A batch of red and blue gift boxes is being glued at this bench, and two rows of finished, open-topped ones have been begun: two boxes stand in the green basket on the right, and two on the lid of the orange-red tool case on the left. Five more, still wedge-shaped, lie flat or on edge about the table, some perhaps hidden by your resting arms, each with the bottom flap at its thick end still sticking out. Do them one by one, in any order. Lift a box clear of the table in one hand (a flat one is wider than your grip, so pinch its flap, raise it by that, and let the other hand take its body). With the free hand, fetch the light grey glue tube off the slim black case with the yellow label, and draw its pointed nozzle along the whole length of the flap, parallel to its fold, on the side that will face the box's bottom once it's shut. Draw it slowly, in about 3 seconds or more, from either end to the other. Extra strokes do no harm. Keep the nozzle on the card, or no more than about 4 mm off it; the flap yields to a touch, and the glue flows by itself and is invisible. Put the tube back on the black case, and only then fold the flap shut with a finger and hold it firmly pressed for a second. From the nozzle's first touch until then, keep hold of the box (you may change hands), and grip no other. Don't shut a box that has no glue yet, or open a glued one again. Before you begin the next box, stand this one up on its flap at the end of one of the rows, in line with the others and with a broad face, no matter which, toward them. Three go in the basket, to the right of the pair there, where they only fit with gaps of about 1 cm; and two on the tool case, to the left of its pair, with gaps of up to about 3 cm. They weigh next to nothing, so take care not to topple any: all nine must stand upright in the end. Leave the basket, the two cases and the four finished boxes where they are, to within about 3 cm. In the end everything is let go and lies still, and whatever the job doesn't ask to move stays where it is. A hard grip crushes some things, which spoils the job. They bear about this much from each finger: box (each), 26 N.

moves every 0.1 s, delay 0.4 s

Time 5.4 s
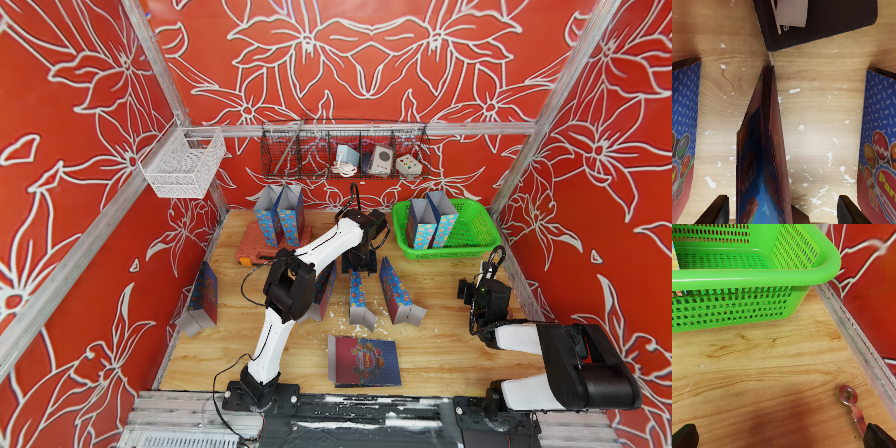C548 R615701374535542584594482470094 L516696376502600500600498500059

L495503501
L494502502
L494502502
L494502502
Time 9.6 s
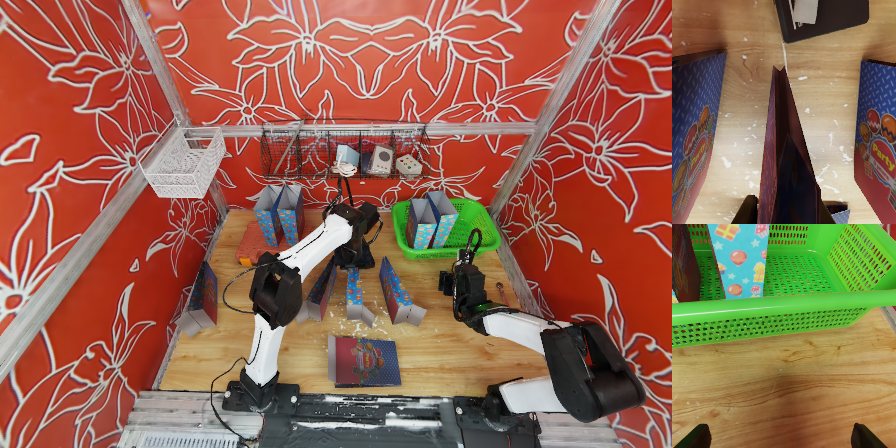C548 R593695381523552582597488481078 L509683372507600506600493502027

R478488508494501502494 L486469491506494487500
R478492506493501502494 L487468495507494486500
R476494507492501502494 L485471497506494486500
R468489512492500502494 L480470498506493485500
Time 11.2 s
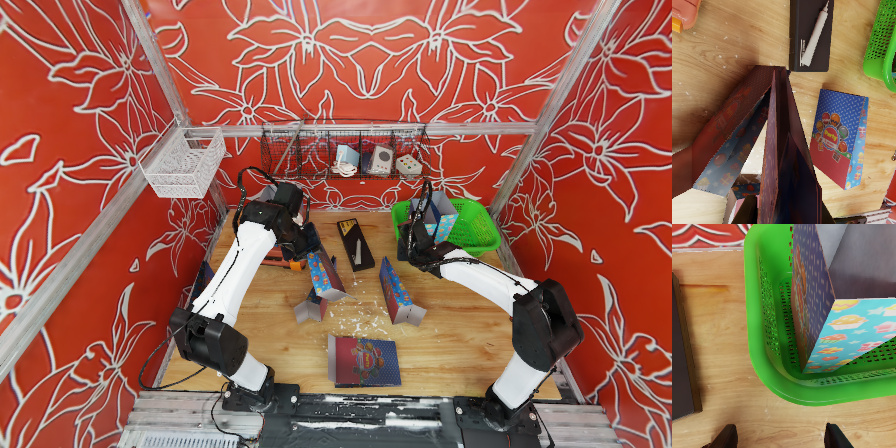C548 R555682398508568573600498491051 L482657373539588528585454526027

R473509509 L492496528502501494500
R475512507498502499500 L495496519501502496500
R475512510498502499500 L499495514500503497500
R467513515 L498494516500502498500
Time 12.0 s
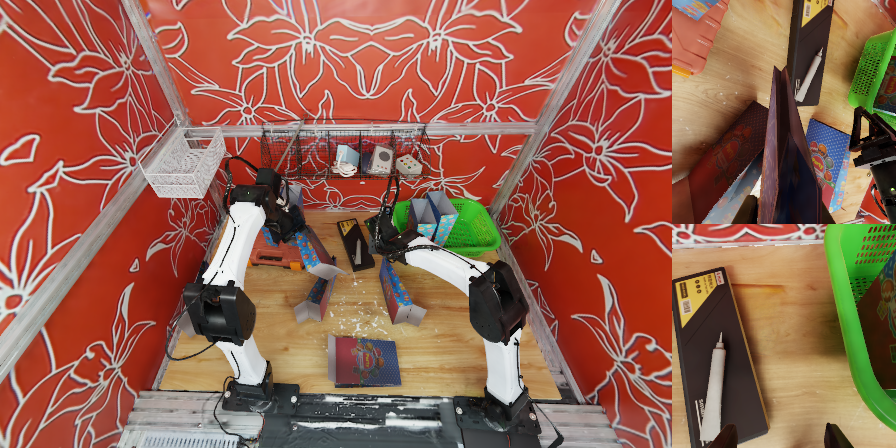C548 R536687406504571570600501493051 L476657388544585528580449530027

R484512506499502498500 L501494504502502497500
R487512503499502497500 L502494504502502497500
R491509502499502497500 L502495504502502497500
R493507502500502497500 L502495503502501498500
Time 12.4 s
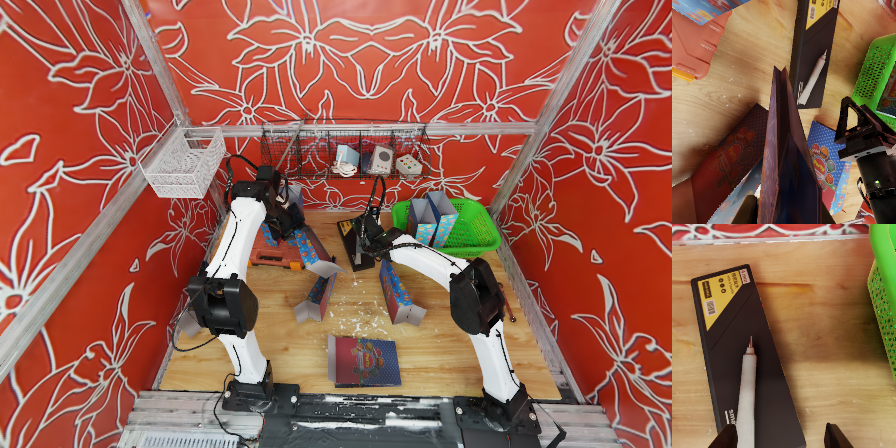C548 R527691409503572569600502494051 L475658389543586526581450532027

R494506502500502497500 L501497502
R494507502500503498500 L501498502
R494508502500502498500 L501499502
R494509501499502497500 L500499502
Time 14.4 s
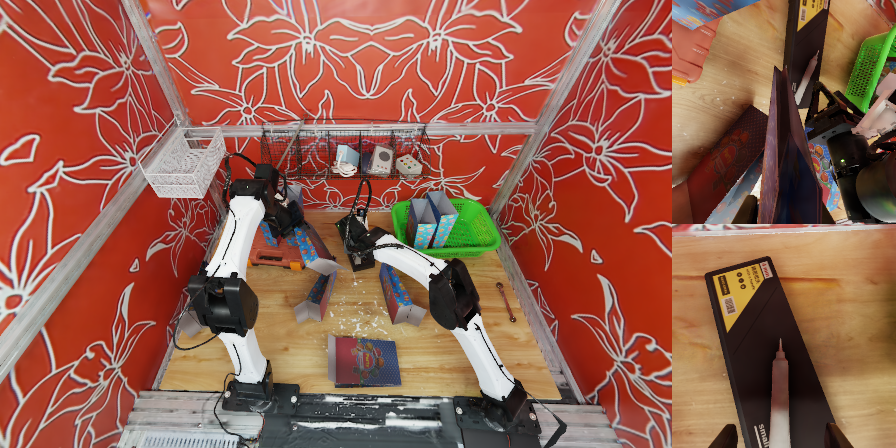C548 R519696412505573568600500492051 L476657390546585527580447529027

R499524512
R499522513
R499514511
R499511509
R500509508501499501500
R501510507
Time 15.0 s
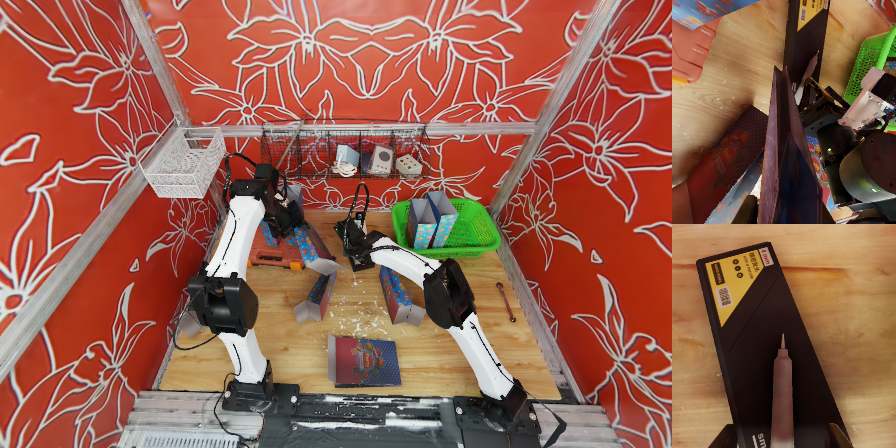C548 R518703413506574567600499492051 L476657390546585527580447529027

R502513506
R503512506
R503511505
R503512504
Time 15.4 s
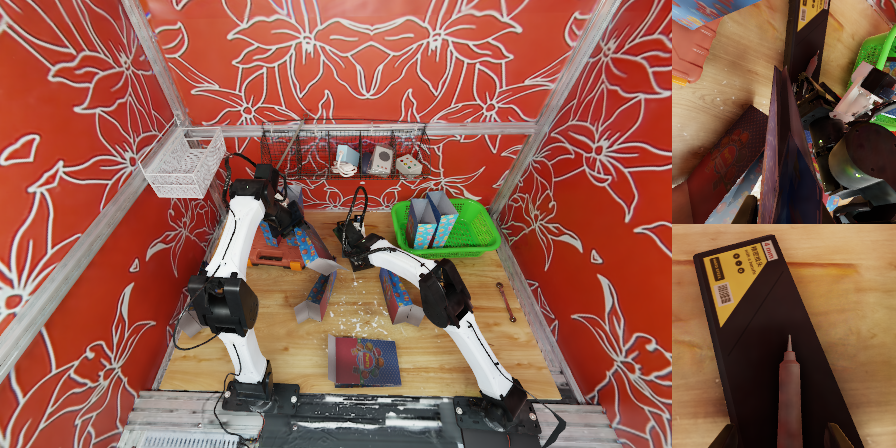C548 R517706414505573568600500492051 L476657390546585527580447529027

R504514503
R504514502
R505512502
R504509502
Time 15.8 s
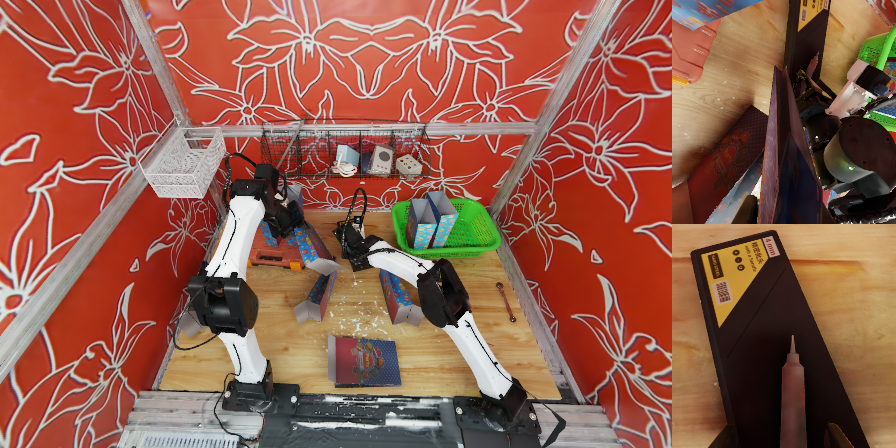C548 R516708415505573568600500492051 L476657390546585527580448529027

R504508502
R505508502
R505508502
R504507501
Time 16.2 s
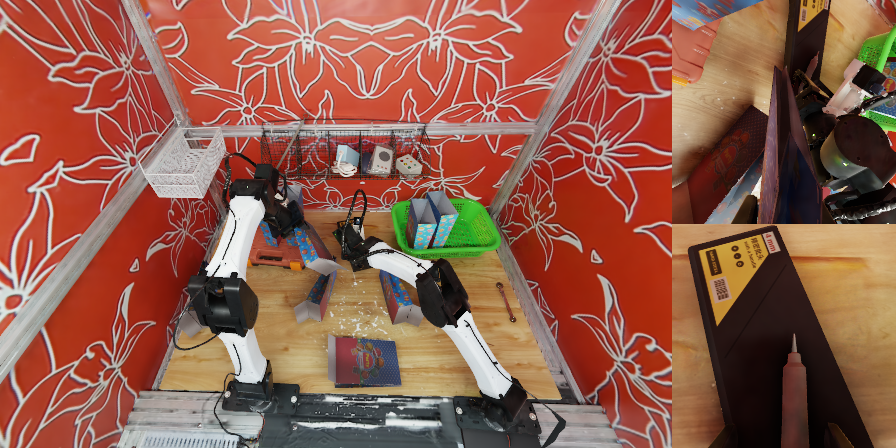C548 R516709415505573568600500492051 L476657390546585527580448530027

R501504501
R498502500
R497501499
R498501499
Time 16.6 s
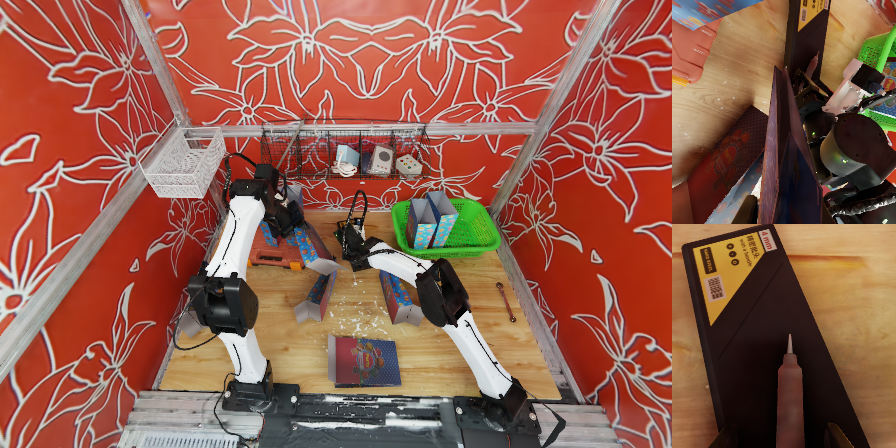C548 R517711415506573568600500492051 L476657390546585527580448530027

hold
R499500499500500500495
R500500499500500500495
R500500499500501500492
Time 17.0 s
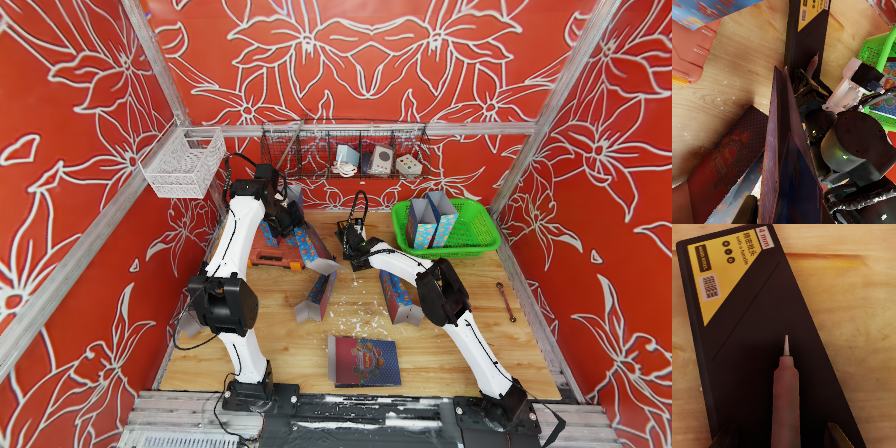C548 R518711416505573568600500493051 L476657390546585527580448530027

R501500500500501500492
R501500500500501500492
R501499500500500500492
R500500500500500500492
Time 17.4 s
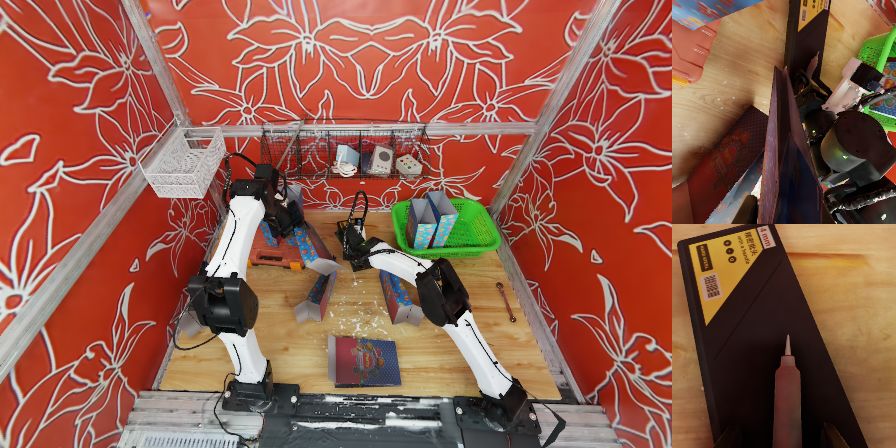C548 R518711416505573568600500493045 L476657390546585527580448530027

R500499500500500500492
R500499500500500500492
R500499500500500500492
R501500500500500500492
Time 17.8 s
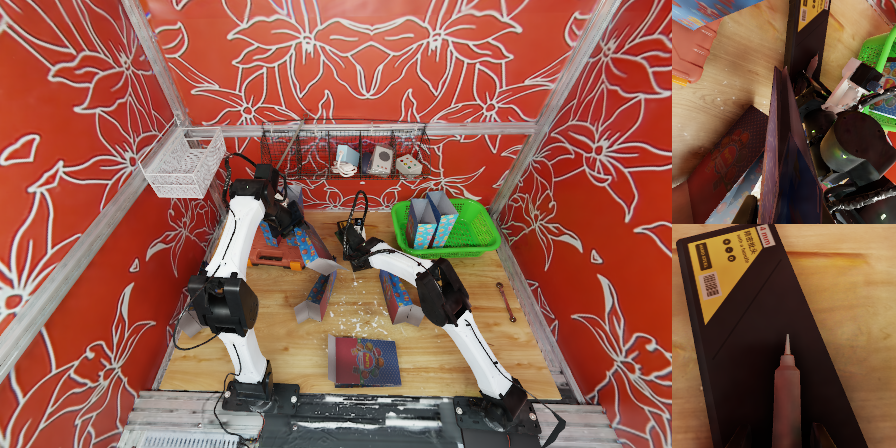C548 R518711416505573568600500493034 L476657390546585527580448530027

R500499500500500500492
R500500500500500500492
R500500500500500500492
R500499500500500500493
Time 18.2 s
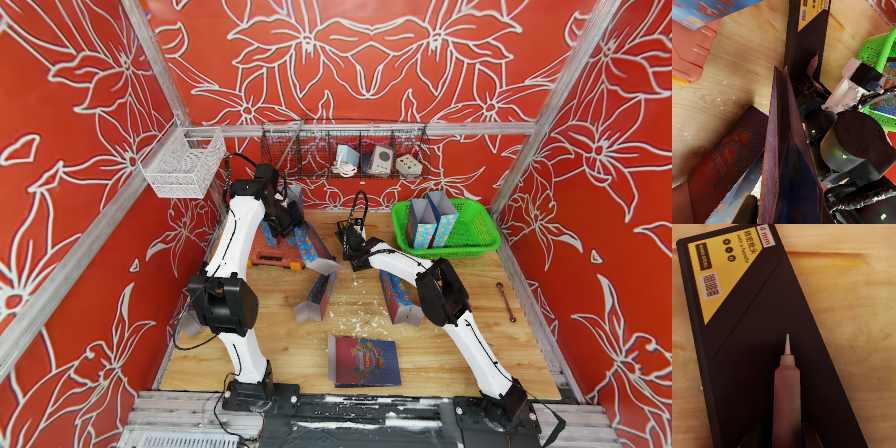C548 R518711416505573568600500493022 L476657390546585527580448530027

R500499500500500500495
R500500500500500500495
R500494500500500500506
R500489499
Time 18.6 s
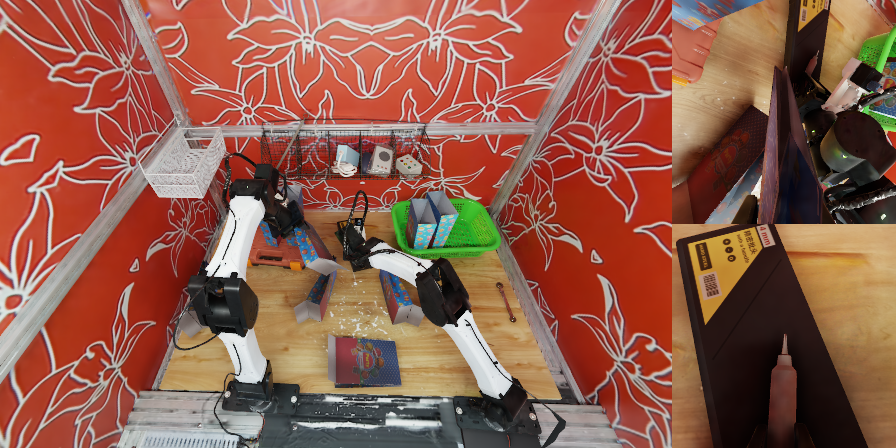C548 R518711416505573568600500493016 L476657390546585527580448530027

R501476498
R502462496
R507448487
R511435478
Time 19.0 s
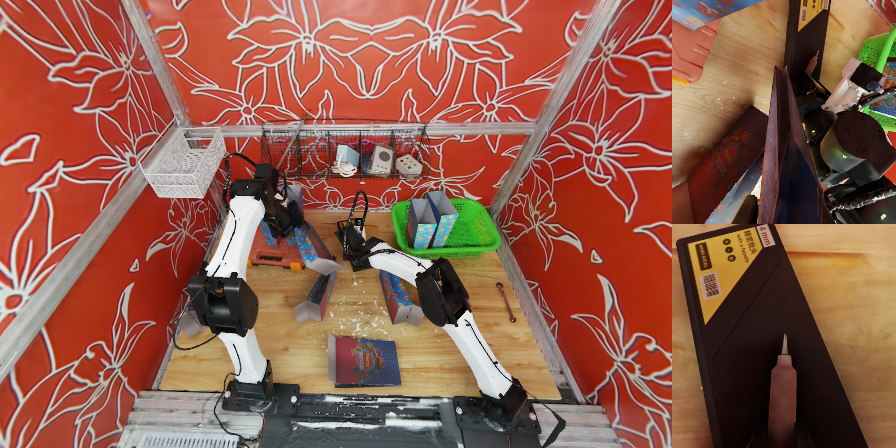C548 R518712416505573568600500493016 L476657390546585527580448530027

R517425465503500502500
R513435473504500503500
R512439467505500503500
R513448459505500502500
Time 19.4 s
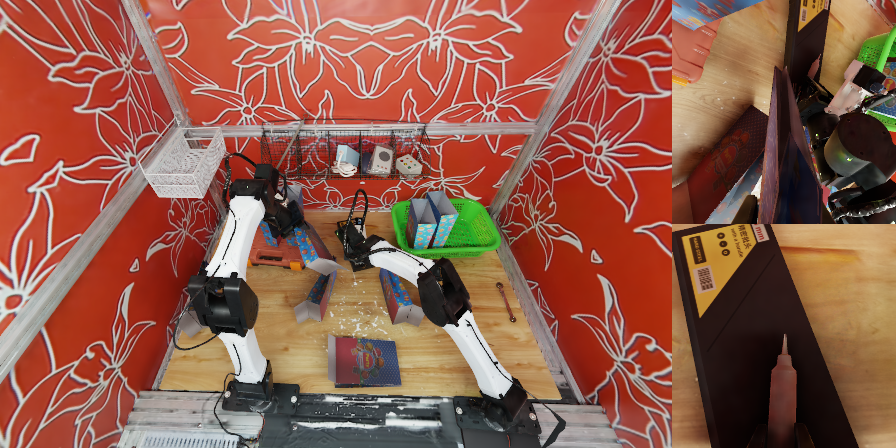C548 R520707412507576565600497493016 L476657390546585527580448530027

R518450447504500500500
R514446449506500500500
R509444456509500501500
R509452460509501500500
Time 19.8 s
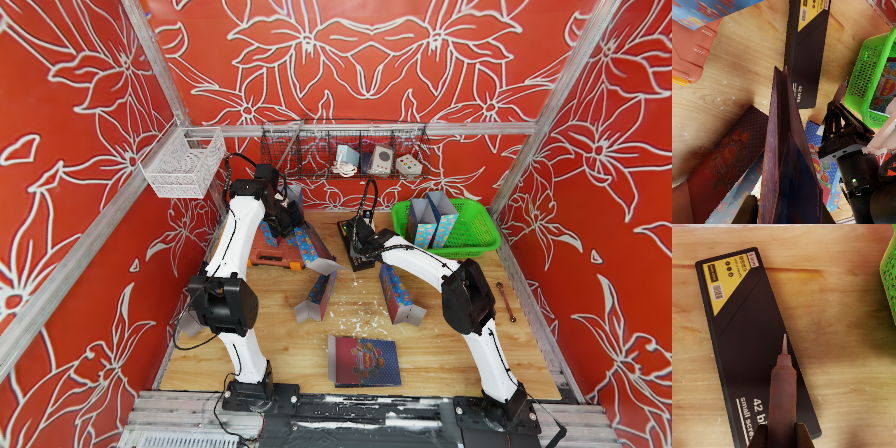C548 R524693404505575566600499494016 L476657390546585527580448530027

R510468472506502499500
R507473471507502498500
R505473467508502498500
R502470459510501497500
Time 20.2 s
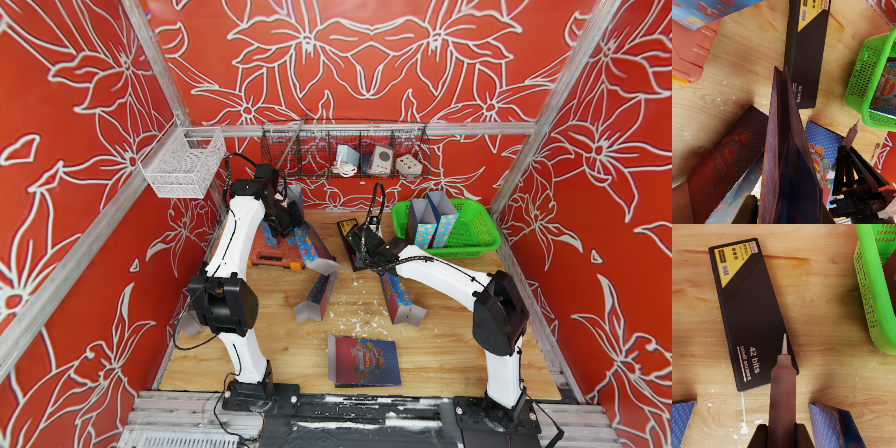C548 R527679387503572569600498497016 L476657390546585527580448530027

R502469469509501499500
R500469471511501499500
R499473470512502498500
R496475464513501496500
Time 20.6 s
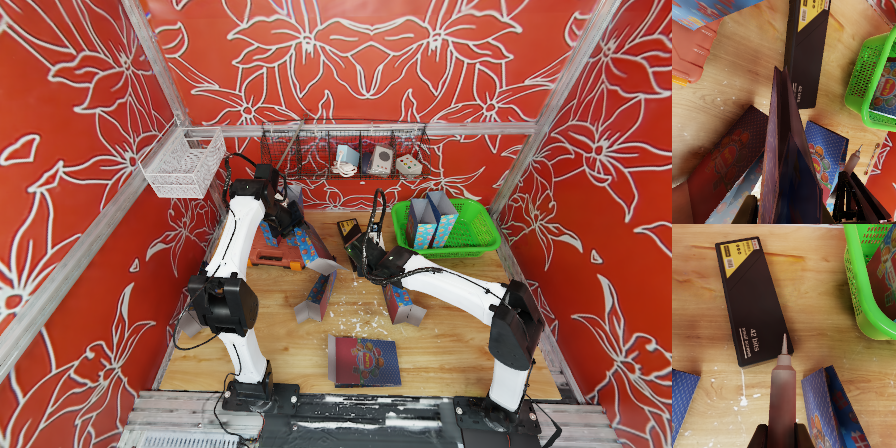C548 R526677378505570571600495499016 L476657390546585527580448530027

R496476471511501497500
R495475473513501498500
R494474474514502497500
R490473470516502496500
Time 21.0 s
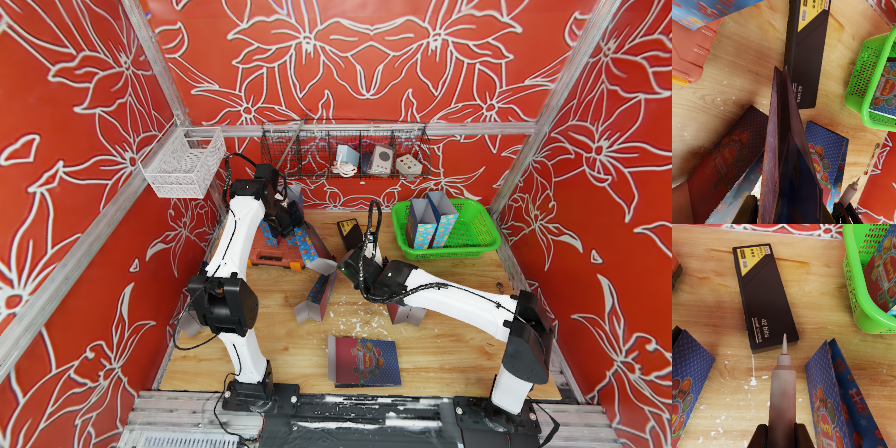C548 R522672368504565576600492502016 L476657390546585527580448530027

R491476475513501497500
R488477478514502497500
R485478480515502496500
R480478476516501495500
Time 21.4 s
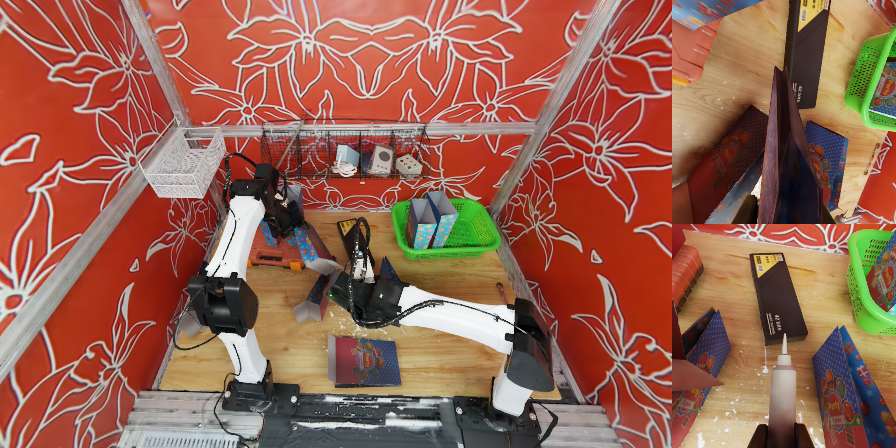C548 R517670358503558582599487505016 L476657390546585527580448530027

R485481479513501496500
R485478479514501496500
R485475481515501495500
R481474478516501495500
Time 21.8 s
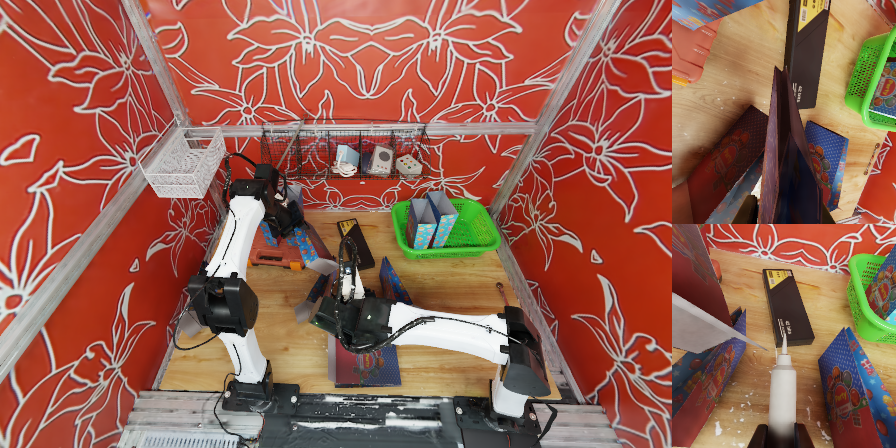C548 R510666349503549587598483506016 L476657390546585527580448530027

R487479482514500495500
R490479487513500495500
R493477494513501494500
R494477497512501496500
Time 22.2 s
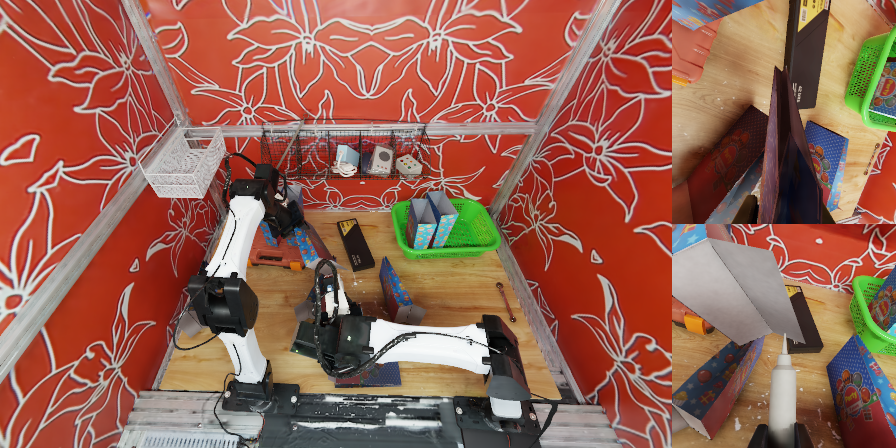C548 R500663341502538592597478507016 L476657390546585527580448530027

R500481505509501497500
R505485509507501497500
R506486513506501498500
R507483511505501500500
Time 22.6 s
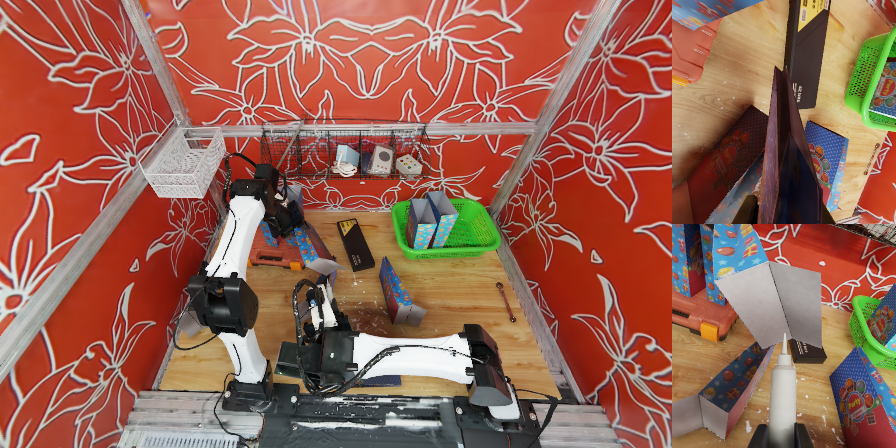C548 R495661337501531595596475507016 L476657390546585527580448530027

R508479512505501502500
R509475511505501503500
R509474510505501504500
R509474511504502504500
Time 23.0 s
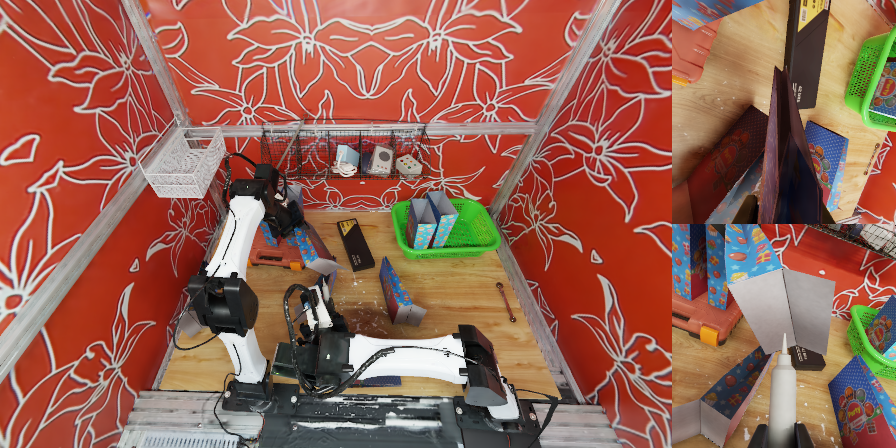C548 R493662338502529596595470507016 L476657390546585527580448530027

R508476508504502504500
R508478506504501503500
R508478504504501503500
R509478503503501503500
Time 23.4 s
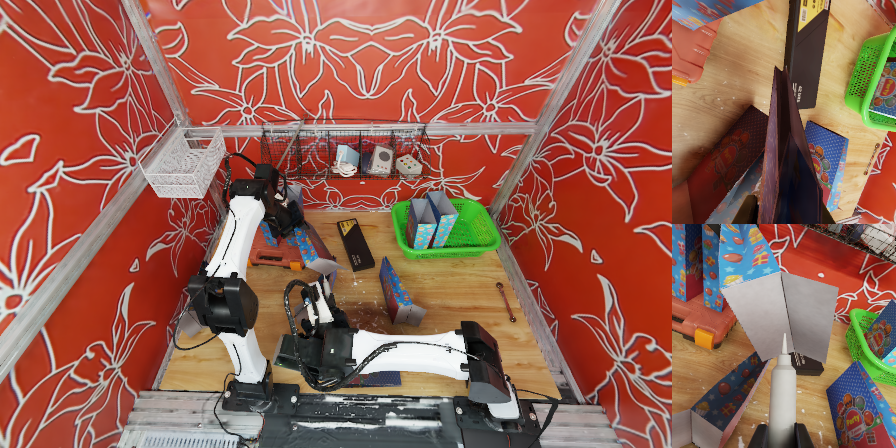C548 R494662342502527596595469507016 L476657390546585527580448530027

R508477503503502504500
R509478502503502504500
R509478502503502504500
R508478502503502504500
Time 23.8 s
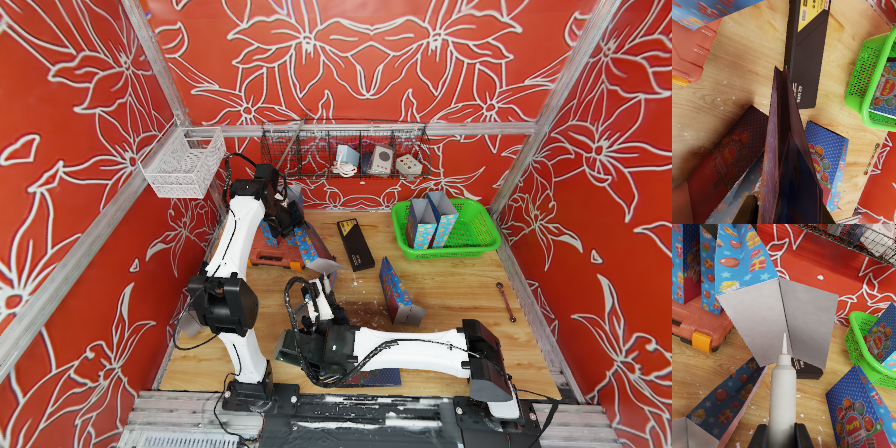C548 R494662343502527596595468507016 L476657390546585527580448530027

R508479501503501504500
R506485501503501502500
R504492501
hold
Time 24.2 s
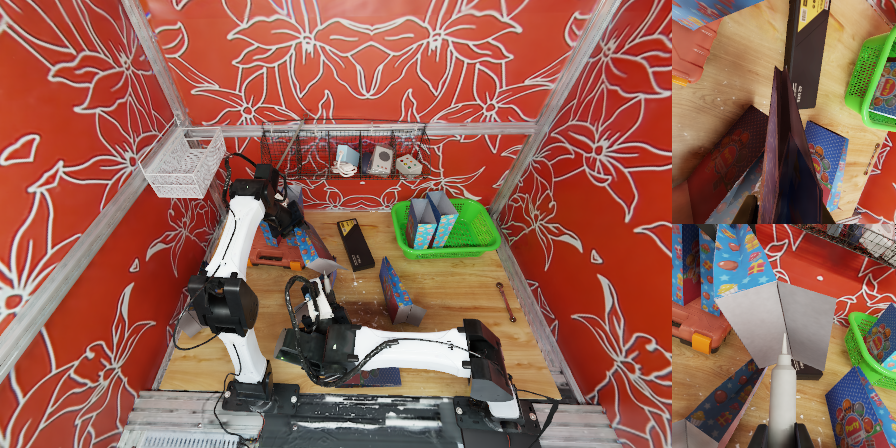C548 R494660343502527596595470507016 L476657390546585527580448530027

R499506500
R499506500
R498505500
R498505500
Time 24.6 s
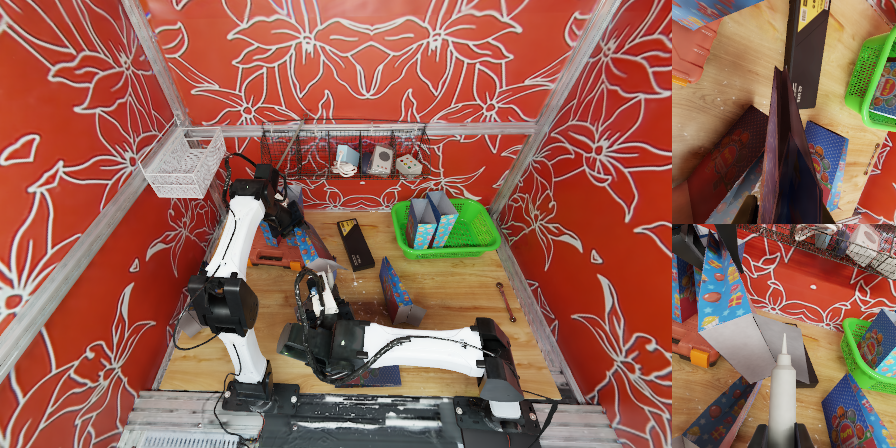C548 R496655344502524597596473505016 L476657390546585527580448530027

R498504500
R498504500
R499504500
R499504500
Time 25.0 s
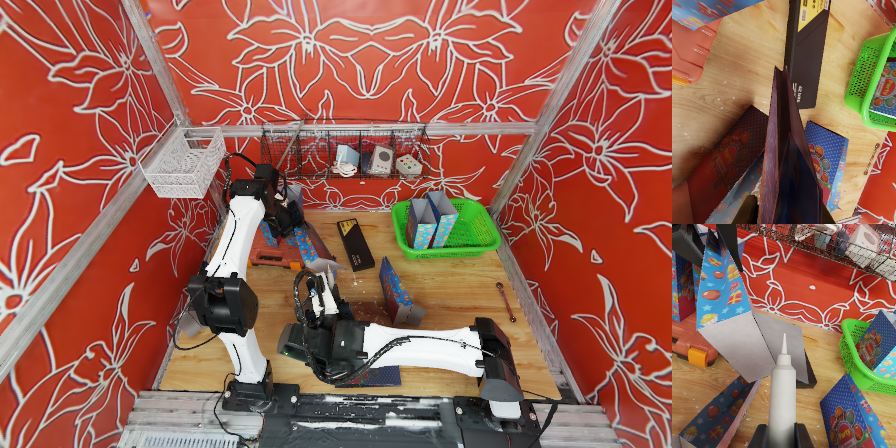C548 R496655344502524597596472505016 L476657390546585527580448530027

R499504500
R499503500
R499503500
R499503500
R499502500
R499502500
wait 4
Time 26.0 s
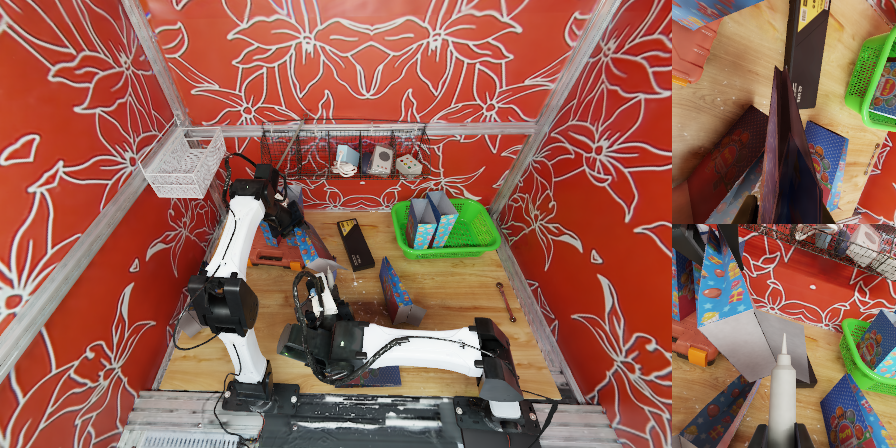C548 R496656344502524597596471505016 L476657390546585527580448530027

R500500501
R501500503
R501501506
R502501508
R502500509
R502497508
R501494506499499503500
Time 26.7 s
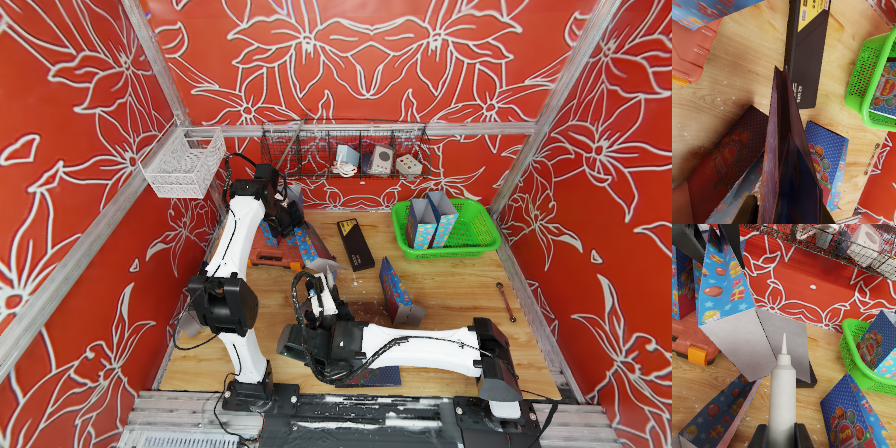C548 R496656344502524597595471505016 L476657390546585527580448530027

R501491505499499504500
R501489504499499505500
R502489504499499505500
R502489503499498504500
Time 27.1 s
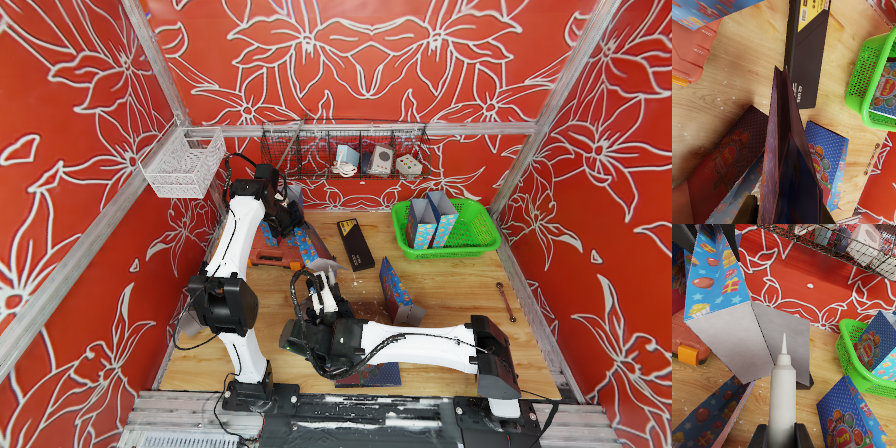C548 R497659347504523597595468504016 L476657390546585527580448530027

R502489502499498504500
R502488500499498505500
R502485499499498506500
R502486499499498506500
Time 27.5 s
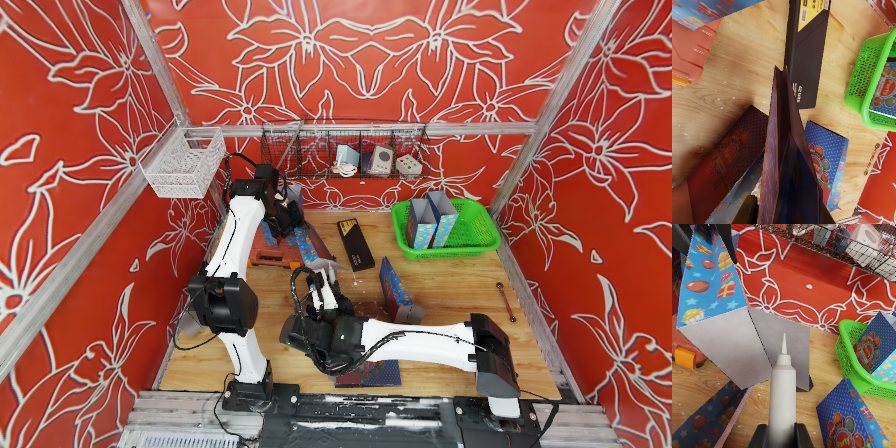C548 R497659349505523597595468503016 L476657390546585527580448530027

R502485499499499505500
R502487499499499505500
R501491500500500503500
R500495500
